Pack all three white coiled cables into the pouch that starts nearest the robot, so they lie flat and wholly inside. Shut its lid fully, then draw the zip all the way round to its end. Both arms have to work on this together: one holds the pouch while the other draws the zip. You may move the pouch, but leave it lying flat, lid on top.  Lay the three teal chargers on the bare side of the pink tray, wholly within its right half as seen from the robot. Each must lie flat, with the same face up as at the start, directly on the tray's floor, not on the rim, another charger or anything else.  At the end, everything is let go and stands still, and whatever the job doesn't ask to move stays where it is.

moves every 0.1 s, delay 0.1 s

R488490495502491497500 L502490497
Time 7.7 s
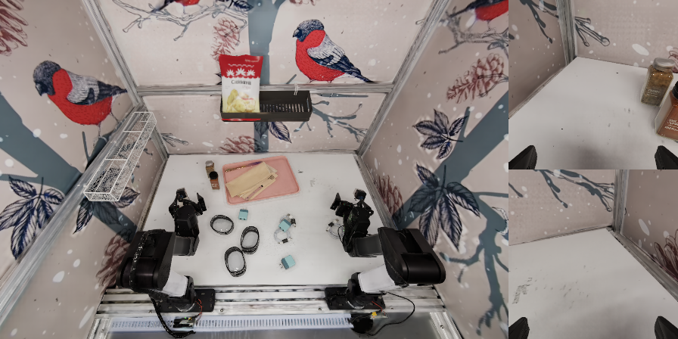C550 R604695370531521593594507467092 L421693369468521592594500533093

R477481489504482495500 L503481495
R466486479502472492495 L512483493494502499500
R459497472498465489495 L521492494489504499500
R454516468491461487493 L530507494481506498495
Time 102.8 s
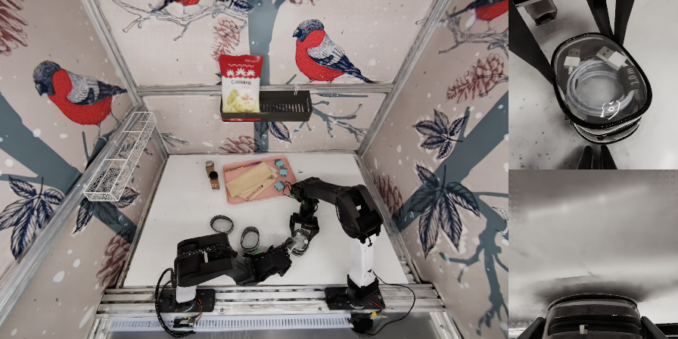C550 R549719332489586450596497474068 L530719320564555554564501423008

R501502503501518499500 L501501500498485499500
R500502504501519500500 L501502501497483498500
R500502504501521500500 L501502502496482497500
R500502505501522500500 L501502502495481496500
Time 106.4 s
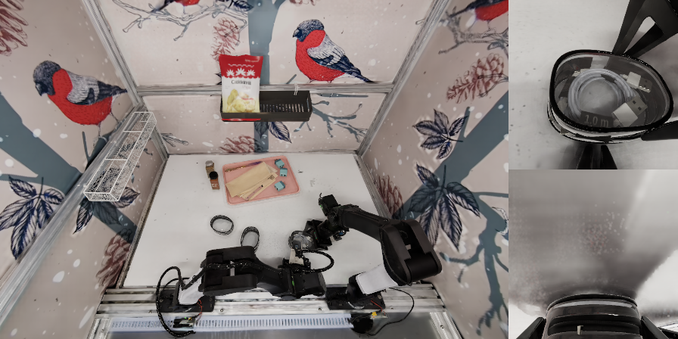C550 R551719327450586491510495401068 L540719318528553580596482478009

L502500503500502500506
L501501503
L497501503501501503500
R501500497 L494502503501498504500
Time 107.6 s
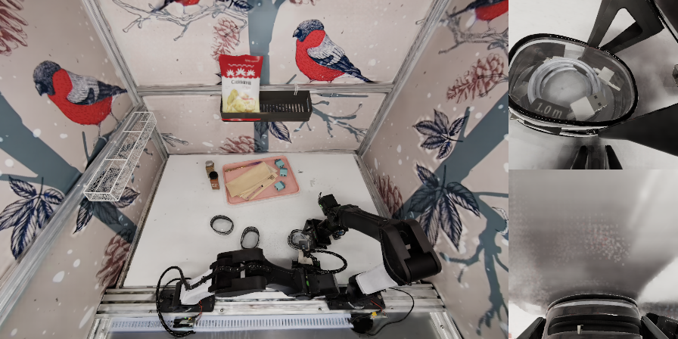C550 R550719328450586493509497400068 L549719317525556579596473489015

R501500497 L486501504505497510500
R501500497 L482500500505498510500
R501500497 L481498496505498510500
R501500497 L484495492506500510500
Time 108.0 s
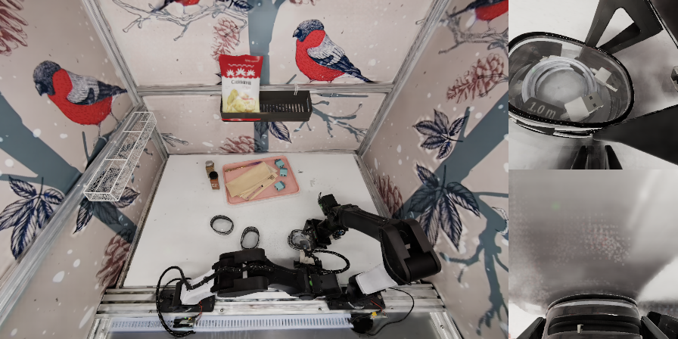C550 R550719328450586492510497401068 L550720317523556580596473491015

L488492489506502510500
L486484491506508509505
L483477495506514509505
R501500498500494499500 L478474499505519510509
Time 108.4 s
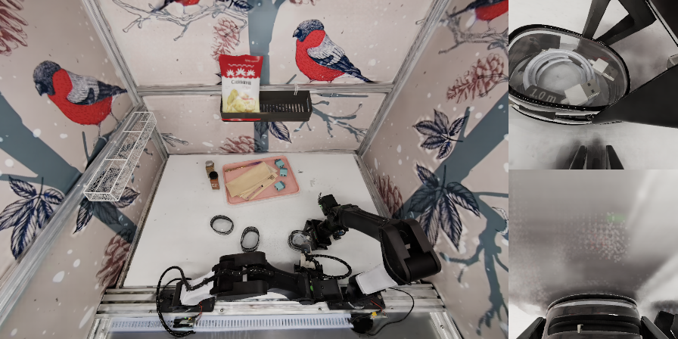C550 R550719327450586492510496401068 L548719313525556579596476486019

R502500496499488499500 L483470499504523510506
R502500498500480499500 L493473501501526514530
R502500499500474500500 L497480504499529520527
R502500499500471500500 L501487506497530524540
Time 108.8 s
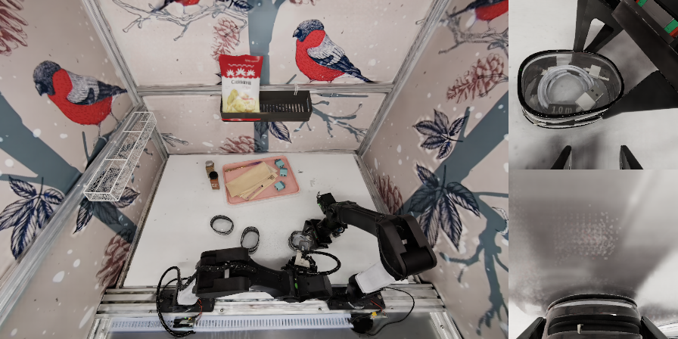C550 R551719327452587485522495403068 L545713313537558573593480468044

R502499499501469500500 L501491506497530525528
R503499497501469500500 L501492504497526523528
R504499496501468501500 L500491502498522519515
R504499493500468501500 L495493501500515514507
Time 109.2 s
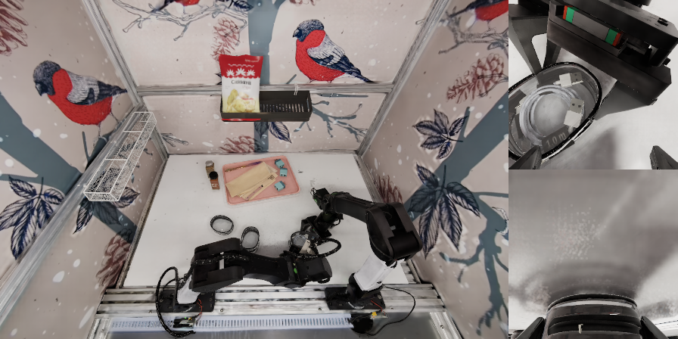C550 R552719328458586472549495413068 L549710316543567560585492448089

R504499495501468501500 L490496499501510512500
R505499495501468501500 L487497498502506509500
R505499494501468501500 L488495499502504507500
R506499494501468501500 L489494501502503506500
